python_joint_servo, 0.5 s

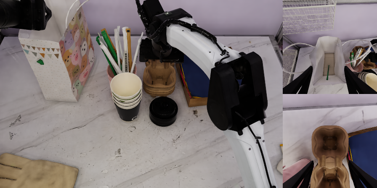R joints 27 137 127 -56 14 27, 515 -80 111, 48 -3 -88, -4 -100 1, 85. L joints -5 88 91 -37 4 3, 453 251 328, 82 -15 -55, -17 -98 1, 72. Camera -104 -30 722, 61 2 -79, 2 -100 -1
right.servo_j([0.465, 2.387, 2.222, -0.975, 0.247, 0.469])
right.gripper.move(0.085)
left.servo_j([-0.083, 1.542, 1.588, -0.638, 0.073, 0.049])
left.gripper.move(0.072)

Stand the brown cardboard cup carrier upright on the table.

right.servo_j([0.466, 2.397, 2.186, -0.958, 0.225, 0.480])
right.gripper.move(0.084)
left.servo_j([-0.070, 1.330, 1.322, -0.544, 0.253, 0.122])
left.gripper.move(0.093)
